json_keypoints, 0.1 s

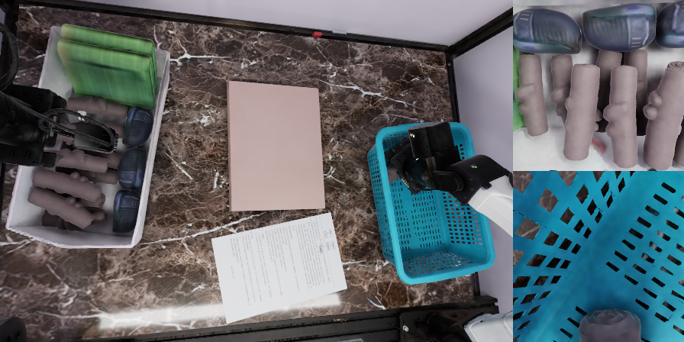R 407 -324 34, 28 -28 -92, -76 -65 -3, 76. L 410 403 178, 5 -14 -99, -99 14 -7, 51. Camera 289 202 702, 13 -22 -97, -2 -98 22
{"right": {"points": [373.0, -290.6, 144.6, 442.7, -292.4, 35.9, 370.4, -354.8, 32.6]}, "left": {"points": [404.8, 419.8, 297.0, 375.4, 408.2, 176.0, 445.5, 398.6, 180.6]}}

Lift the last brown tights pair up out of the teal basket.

{"right": {"points": [371.4, -291.0, 136.9, 439.5, -294.5, 27.1, 368.0, -358.2, 26.6]}, "left": {"points": [407.5, 418.8, 299.9, 382.3, 402.9, 178.5, 451.5, 393.6, 185.7]}}
